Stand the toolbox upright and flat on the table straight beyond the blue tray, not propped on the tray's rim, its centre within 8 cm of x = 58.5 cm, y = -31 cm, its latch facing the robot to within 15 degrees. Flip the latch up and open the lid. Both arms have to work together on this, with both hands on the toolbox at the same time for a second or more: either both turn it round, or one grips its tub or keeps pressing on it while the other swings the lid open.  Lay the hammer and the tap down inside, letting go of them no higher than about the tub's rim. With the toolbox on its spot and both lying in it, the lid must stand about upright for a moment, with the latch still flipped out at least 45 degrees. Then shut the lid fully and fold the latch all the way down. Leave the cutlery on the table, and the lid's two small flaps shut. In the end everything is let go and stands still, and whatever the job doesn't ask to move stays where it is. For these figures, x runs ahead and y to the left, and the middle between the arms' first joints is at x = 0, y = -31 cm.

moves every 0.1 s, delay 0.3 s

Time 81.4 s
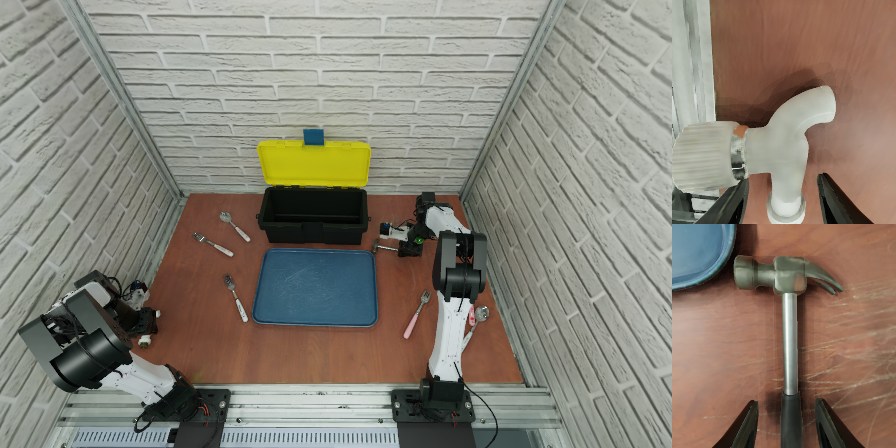C552 R556719392475596513524493597043 L365717322499600500598501520048

R501505500 L505508497
R501503500 L502504499
hold
hold
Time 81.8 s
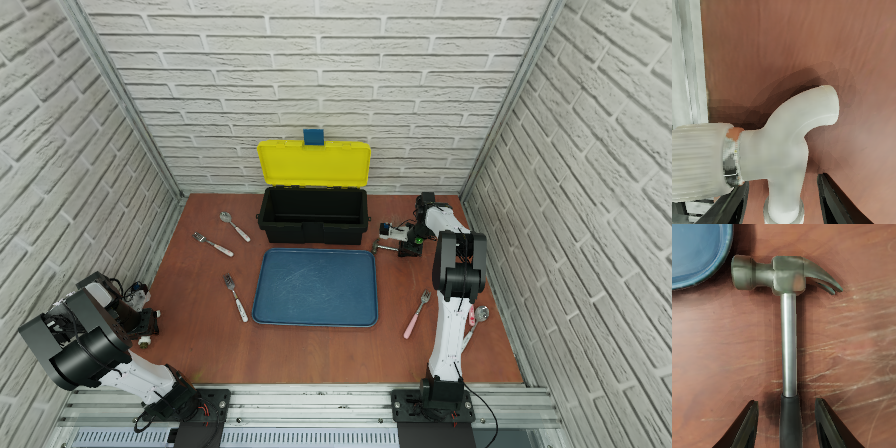C552 R556720392475596513524494597043 L366719321500600498598500522048

hold
hold
R500500500500500500460 L500500500500501500460
R500500500500500500460 L500500500500501500460
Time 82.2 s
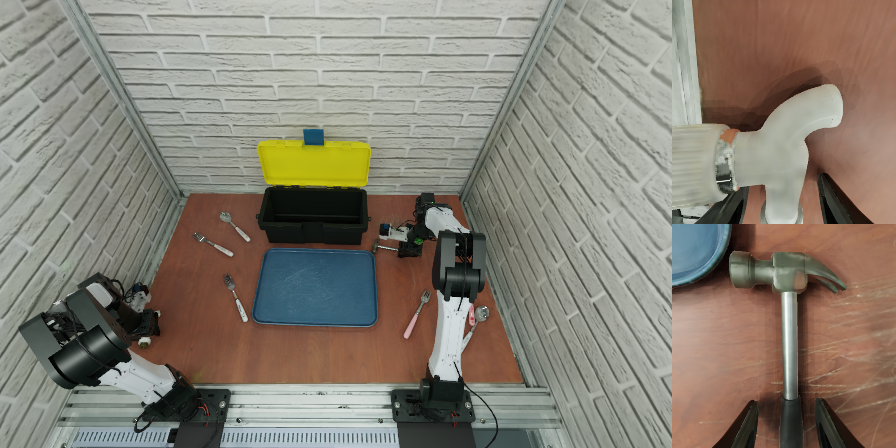C552 R556721392475596513524494597043 L366720321500600498597500523048

R500500500500500500480 L500500500500501500470
R500500500500500500487 L500500500500501500478
R500500500500500500487 L500500500500501500478
R500500500500500500487 L500500500500500500478
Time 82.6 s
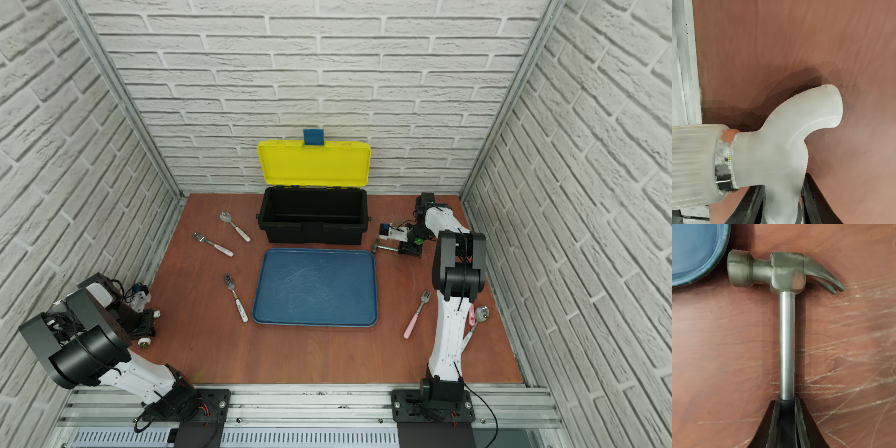C552 R556721392475596513524494597014 L366720321500600498597500523023

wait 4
R503491501 L500489500
R505483502 L500478500
R506461503503499500490 L500456505
R505440504506498500490 L498435513502501502490
R504423504508497501490 L498434536506502505490
R504409503510497500490 L502444552507502505490
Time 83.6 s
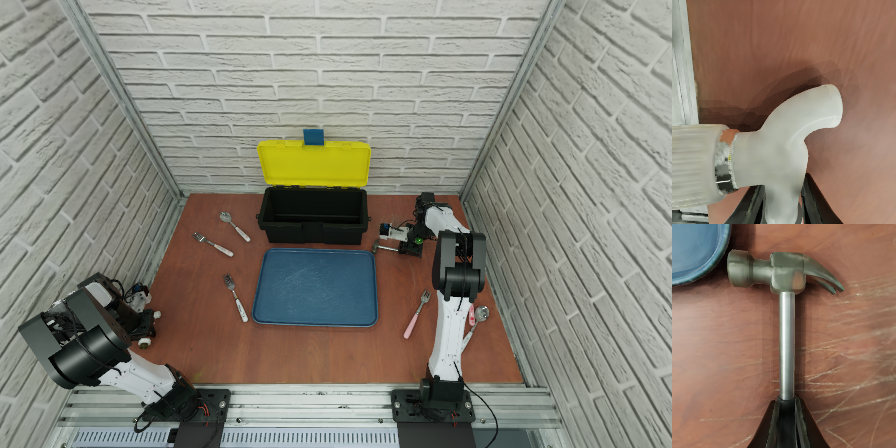C552 R556719392476596512524495597014 L366717321502600497597499523023

R505400502512497501490 L509460563506502504490
R504398499512497501490 L510470569506500503490
R495407499511496501490 L514474571507499503490
R484416500511496501490 L517474572509498503490
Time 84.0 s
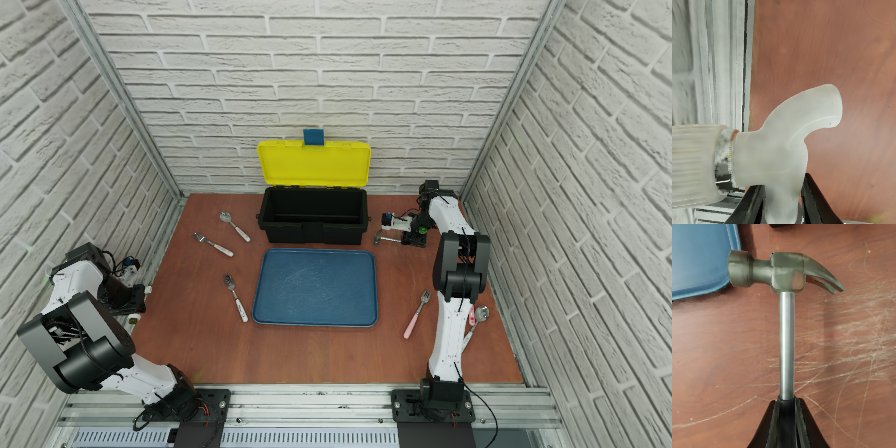C552 R557702395476596516522490597014 L365698337495600505599504516023

R466439506511495501490 L523472572511498503490
R451461512510494501490 L527472572512498503490
R442481518508495501490 L535474569512498502490
R442488525509496501490 L540475567512498501490
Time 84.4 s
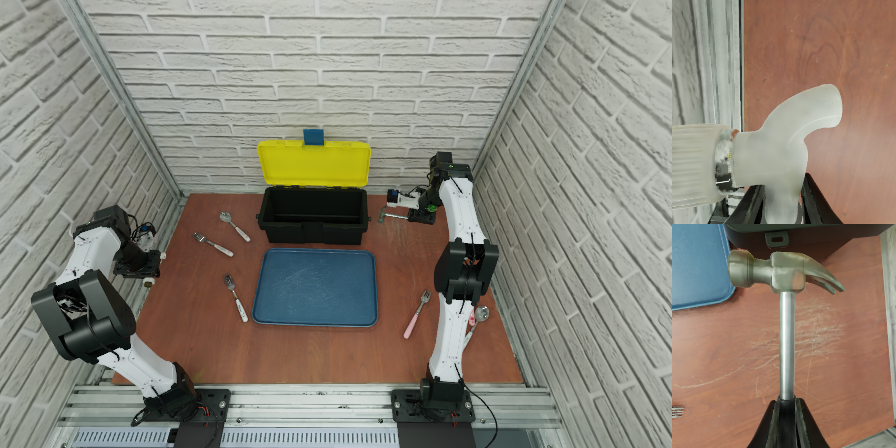C552 R553676398477593529519475595014 L372691364492599514599506512023

R447488528512499501490 L546476563512498499490
R450484529515500501490 L549476561513499499490
R450481529517501502490 L554477556513499498490
R449479533520501503490 L558477553513499497490
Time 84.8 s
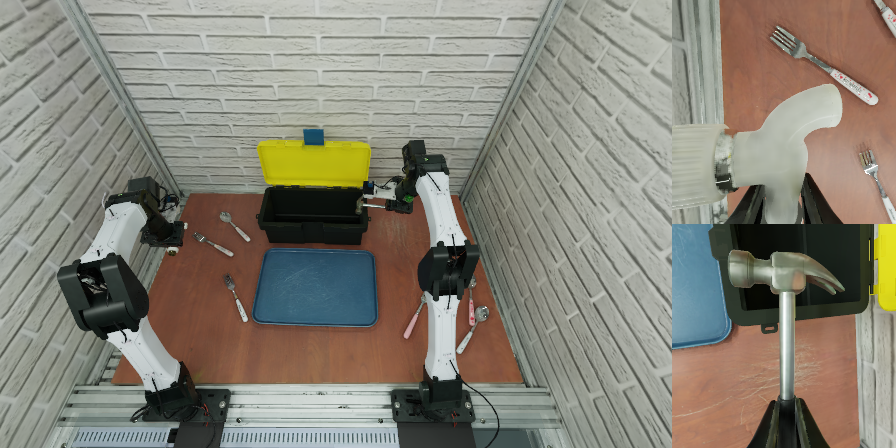C552 R536676404475592531511471595014 L385686383492597524599506509023

R466479528517501504490 L563478548513499496490
R483479523513502504490 L566479544513499495490
R497479518510503503490 L568479538512498494490
R503478516510503503490 L568479536511498493490
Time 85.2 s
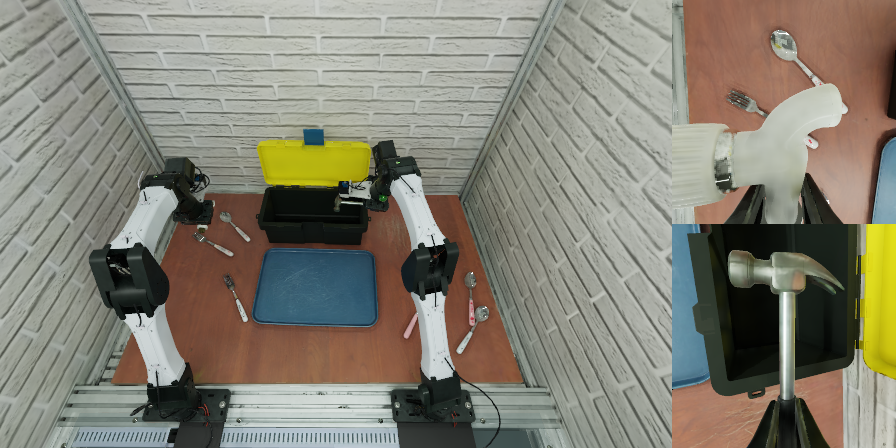C552 R519678408475589538508463593014 L405681400496594535600503505023

R503480510508502503490 L569480530509498493490
R502480509507502503490 L568481523507498493490
R502478508507502503490 L569484514507499493490
R501478506507501503490 L568486509508499492490
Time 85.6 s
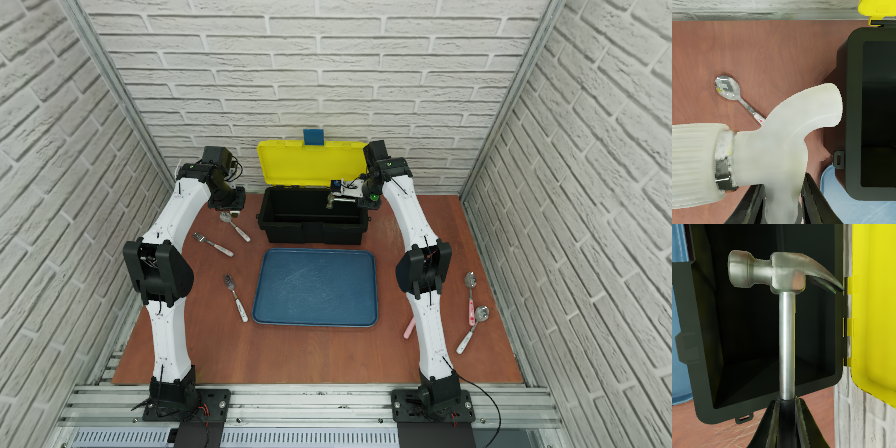C552 R518678411475588541510461591014 L432676412504590544600496501023

R499485503505500502490 L568487506509500491490
R499490500503499501490 L569484510512500489490
R499491498 L546484512511498492490
R499492498 L523485512510497494490
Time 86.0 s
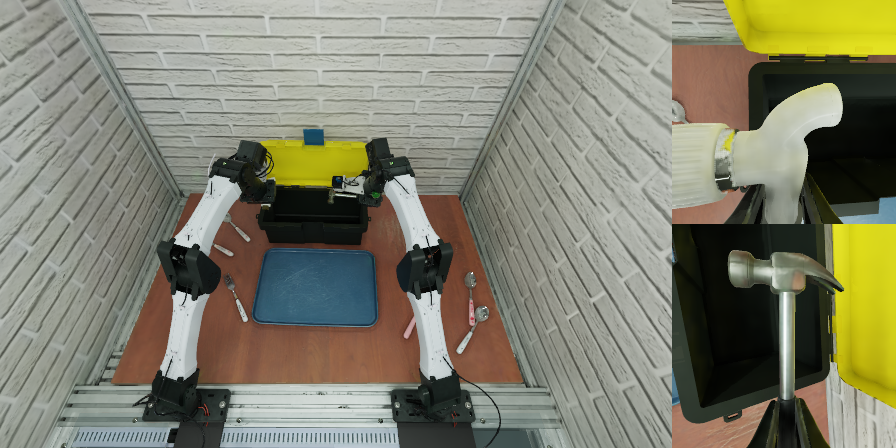C552 R518675413475586545512457589014 L452675414510587547599490497023

R499495498 L505484513508496496490
R499498498 L496485512507496497490
R499502499 L496479512508496497490
R499503499 L497482510507497498490
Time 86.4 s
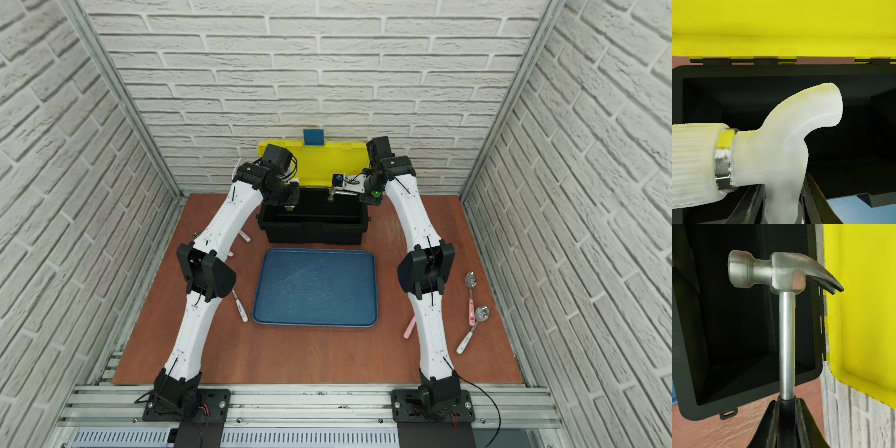C552 R519673413474584547512455588014 L465676413516586549599485495023

R499503499 L498483509507498498490
R499503499 L500486507506499498490
L500491504503499499490
R499498501 L499492500
